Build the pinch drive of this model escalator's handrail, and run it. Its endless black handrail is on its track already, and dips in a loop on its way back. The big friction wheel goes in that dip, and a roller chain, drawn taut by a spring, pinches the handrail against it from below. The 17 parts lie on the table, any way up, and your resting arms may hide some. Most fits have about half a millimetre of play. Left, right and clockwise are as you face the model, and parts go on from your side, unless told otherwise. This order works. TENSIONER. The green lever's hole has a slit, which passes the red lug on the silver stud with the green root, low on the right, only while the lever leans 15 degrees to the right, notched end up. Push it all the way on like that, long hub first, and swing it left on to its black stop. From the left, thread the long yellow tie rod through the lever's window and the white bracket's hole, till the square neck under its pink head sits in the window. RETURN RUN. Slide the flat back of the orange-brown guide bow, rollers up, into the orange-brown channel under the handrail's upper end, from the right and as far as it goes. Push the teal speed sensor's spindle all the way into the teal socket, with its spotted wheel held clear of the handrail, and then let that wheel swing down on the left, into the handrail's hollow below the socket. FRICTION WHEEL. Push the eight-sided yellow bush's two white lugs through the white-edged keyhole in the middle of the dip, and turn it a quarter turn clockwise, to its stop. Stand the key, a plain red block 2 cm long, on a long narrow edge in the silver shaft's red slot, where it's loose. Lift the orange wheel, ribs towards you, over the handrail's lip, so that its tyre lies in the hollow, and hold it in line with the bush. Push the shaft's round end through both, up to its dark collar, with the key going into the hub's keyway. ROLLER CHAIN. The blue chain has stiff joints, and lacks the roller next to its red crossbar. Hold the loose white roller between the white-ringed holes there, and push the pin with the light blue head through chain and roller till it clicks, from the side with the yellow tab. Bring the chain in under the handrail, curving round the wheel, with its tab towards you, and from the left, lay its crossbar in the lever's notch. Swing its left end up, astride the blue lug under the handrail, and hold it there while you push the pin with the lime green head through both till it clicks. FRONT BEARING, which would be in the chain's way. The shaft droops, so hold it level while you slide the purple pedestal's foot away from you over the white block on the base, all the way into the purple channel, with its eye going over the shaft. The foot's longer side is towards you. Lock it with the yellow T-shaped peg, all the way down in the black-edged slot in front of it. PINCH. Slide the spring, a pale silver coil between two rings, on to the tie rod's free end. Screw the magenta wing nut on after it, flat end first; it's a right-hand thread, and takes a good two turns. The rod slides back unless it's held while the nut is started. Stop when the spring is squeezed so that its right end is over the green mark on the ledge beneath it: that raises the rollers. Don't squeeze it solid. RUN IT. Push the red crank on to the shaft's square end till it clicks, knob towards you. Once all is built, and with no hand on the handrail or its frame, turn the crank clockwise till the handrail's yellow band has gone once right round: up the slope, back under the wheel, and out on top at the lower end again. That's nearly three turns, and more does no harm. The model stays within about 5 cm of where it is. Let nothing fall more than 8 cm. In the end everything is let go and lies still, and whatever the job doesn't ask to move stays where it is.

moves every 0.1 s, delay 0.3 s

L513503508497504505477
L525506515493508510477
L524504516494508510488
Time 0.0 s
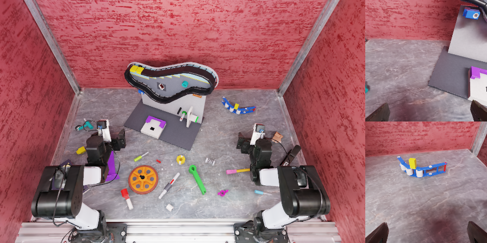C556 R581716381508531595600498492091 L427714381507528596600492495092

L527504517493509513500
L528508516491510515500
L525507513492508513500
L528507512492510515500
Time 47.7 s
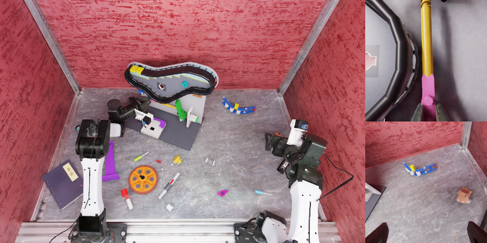C556 R595684359498545589598519493091 L464715428580502560498600499014

L501501498
L501501498
L501501498
L501501498
L501501498
L501501498
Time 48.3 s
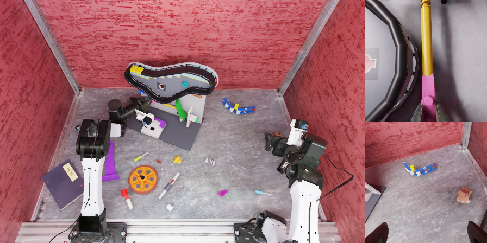C556 R595683359498545589598519493091 L464715428580502560498600499014

L501500498
L501499499
L501498499
L501497500
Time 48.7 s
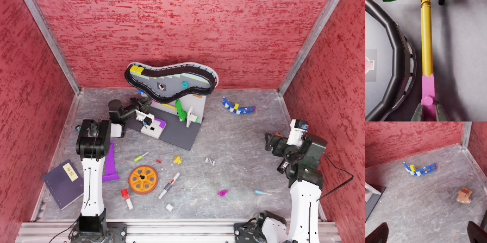C556 R595683359498545589598519493091 L465716427580502560498600499014

L501497499
L501497500
L501498499
L501497500
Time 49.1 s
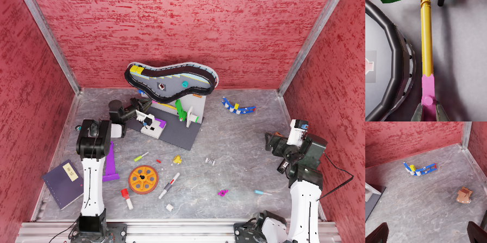C556 R595683359498545589598519493091 L465716427580502560497600500014

L502497500
L502497500
L502497500
L501497500
L500497500
L501497499
L501497499
L501497499
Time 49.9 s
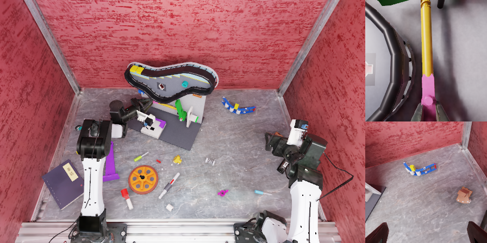C556 R595683359498545589598519493091 L466717427580502560497600500014

L501496500
L502495499
L502496499
L503496499
L504495499
L505495498
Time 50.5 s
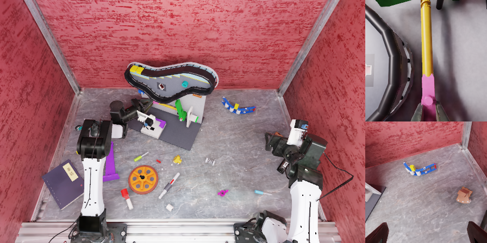C556 R595683359498545589598519493091 L466717426580503560497600499014

L506495497
L508496496
L510496496
L511497495
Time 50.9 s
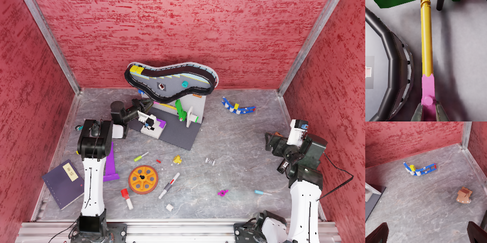C556 R595683359498545589598519493091 L467717426580502561498600500014

L511498495
L509499496
L508500496
L508500496
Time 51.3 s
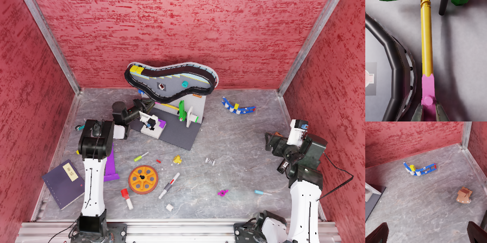C556 R595683359498545589598519493091 L469716426580501561498600501014

L506500496
L507501496
L506500496
L506500497
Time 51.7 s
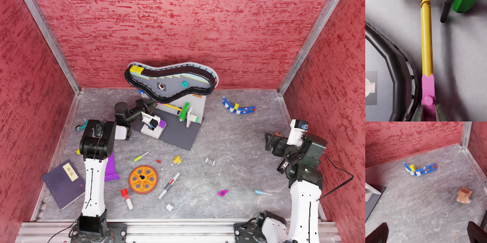C556 R595683359498545589598519493091 L472716424580501560498600501014

L507500497
L507500497
L507500497
L507500496
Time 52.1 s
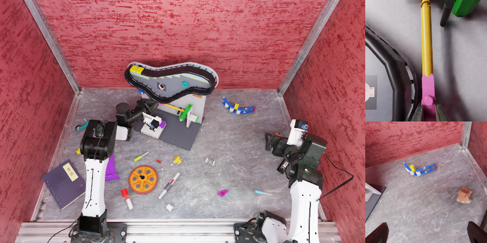C556 R595683359498545589598519493091 L473716424580501561498600501014

L507500496
L507500496
L507500496
L507500497
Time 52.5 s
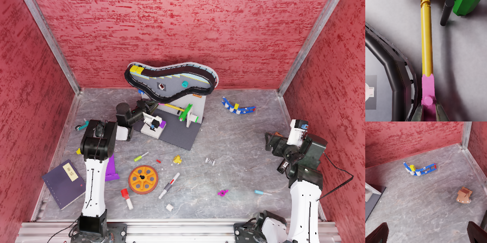C556 R595683359498545589598519493091 L473716424579501561498600501014

L506500497
L507500497
L508500496
L509500496
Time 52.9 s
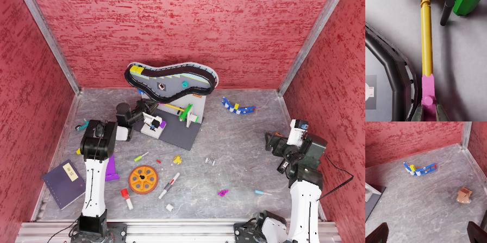C556 R595683359498545589598519493091 L473716424579502562498600500014

L510500496
L511500496
L511500495
L512500495
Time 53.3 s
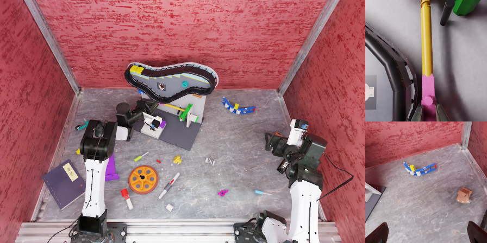C556 R595683359498545589598519493091 L473716424578502562497600500014

L512501495
L513500495
L513500495
L513500495
L514500495
L514500495
L514500495
L515500494
L515500494
L515500494
L516500494
L516500494
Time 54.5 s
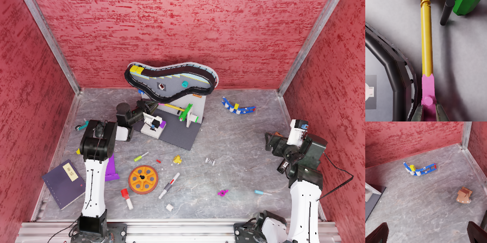C556 R595683359498545589598519493091 L473716424578502563497600499014

L516500494500503500490
L517500494500503500490
L517500494500503500490
L517500494500503500490
L518500494500503500490
L500500500500500500490
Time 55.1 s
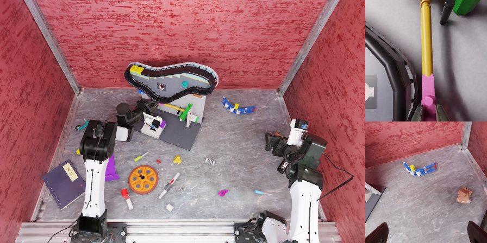C556 R595683359498545589598519493091 L473716424577503563497600499014

hold
hold
hold
L501500501501502500490
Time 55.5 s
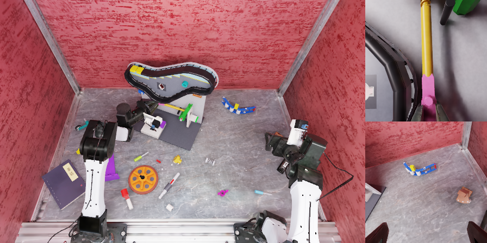C556 R595683359498545589598519493091 L473716424577503564497600499014

L500500503501503500490
L503500501501503500490
L506500499501504500490
L506500499501504500490
L507500498501504500490
L507500497501504500490
L508500496501505500490
L509500495501505500490
L509500495501505500490
L510500494501505500490
L510500494501505500490
L510500494501505500490
L510500494501505500490
L510500494501505500490
L507500496501504500490
L504500497501503500490
L502500499
L499500500501502500490
L499500500
L502500499
L505500498
L508500497
L508500497
L509500497
L510500496
L511500496
L512500495
L513500495
L514500494
L514500494
L515500494
L515500494
L516500494
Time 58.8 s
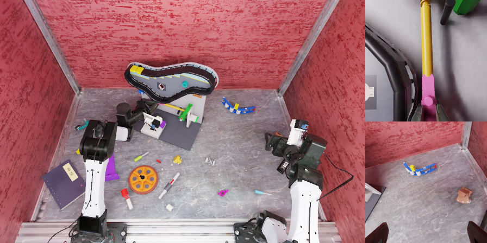C556 R595683359498545589598519493091 L473716424577503564497600499014

L516500494
L516500494
L517500493
L517500493
L517500493500503499490
L518500493500503499490
L518500493500503500490
L518500493500503500490
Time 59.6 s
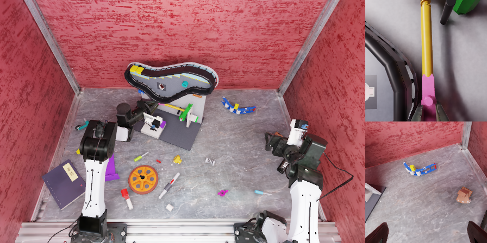C556 R595683359498545589598519493091 L473716424577503564497600500014

L519500492500503499490
L519500492500503499490
L519500492500504500490
L520500492500504500490
L520500492500504500490
L520500492500504500490
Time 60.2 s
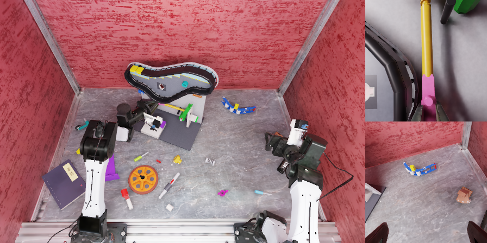C556 R595683359498545589598519493091 L473716424576502565497600500014

L521500492500504500490
L521500491500504500490
L500500500500500500490
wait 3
L504500498500502500490
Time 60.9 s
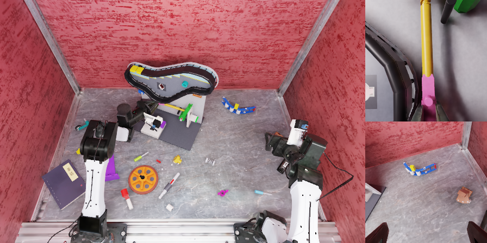C556 R595683359498545589598519493091 L473716424576502565497600500014

L507499496500504500490
L509499495500506499490
L508500495500505499490
L508500494500505499490
L508500494500505499490
L507501493500505499490
L508501493500505499490
L509502493500505499490
L509503494500505499490
L509503494500505499490
L509503495500505499490
L510503495500505499490
L510502496500505499490
L510502496500505499490
L511501496500505499490
L511501496500505499490
L510500496500505499490
L510500496500505499490
L510499495500505499490
L509499495500505499490
L507500496500504499490
L504500497500503499490
L501501499
L499501500500502499490
L502501498
L505501497
L508501496
L508501496
L509501496
L511501495
L512501495
L513501494
L513501494
L514501494
L515501493499503499490
L515501493499503499490
L516501493499503499490
L516501493499503499490
L516501493499503499490
L517501493499503499490
L517501493499503499490
L517501492499503499490
L518501492499503499490
L518501492499503500490
L518501492499504500490
L519501492499504500490
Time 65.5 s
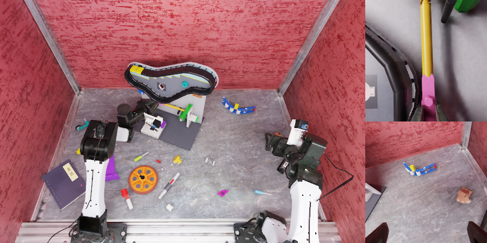C556 R595683359498545589598519493091 L473716424575502566497600500014

L519501492499504500490
L519501492499504500490
L520501492499504500490
L520501492499504500490
L520501491499504500490
L521501491499504500490
L521501491499504500490
L521501491499504500490
L522501491499505500490
